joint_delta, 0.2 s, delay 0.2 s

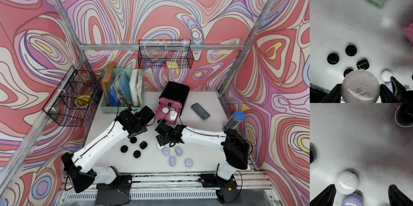R joints 59 99 68 -37 15 28, 240 3 88, 40 17 -90, 45 -89 3, 71. L joints -45 77 83 -83 -22 -67, 219 170 239, 41 12 -90, 40 -91 6, 51. Camera -127 67 881, 64 -1 -77, -1 -100 0

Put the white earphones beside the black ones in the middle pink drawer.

R536502462535459475502 L555585563607543662484
